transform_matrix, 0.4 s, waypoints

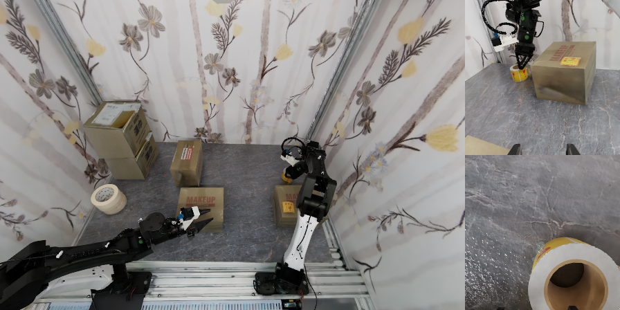R 485 -420 72, 29 25 -92, 60 -80 -2, 40. L 178 -19 221, 42 -90 -8, -90 -41 -14, 30. Camera -111 -86 883, 67 -2 -75, 0 -100 3
right matrix: 0.744 0.600 0.293 0.485 0.548 -0.800 0.246 -0.420 0.382 -0.023 -0.924 0.072; gripper: 0.040
left matrix: -0.094 -0.901 0.423 0.178 -0.133 -0.409 -0.903 -0.019 0.987 -0.141 -0.082 0.221; gripper: 0.030

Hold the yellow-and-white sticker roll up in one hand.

right matrix: 0.734 0.603 0.313 0.501 0.554 -0.798 0.238 -0.412 0.393 -0.001 -0.919 0.050
left matrix: -0.092 -0.902 0.422 0.178 -0.137 -0.409 -0.902 -0.019 0.986 -0.141 -0.086 0.220; gripper: 0.031
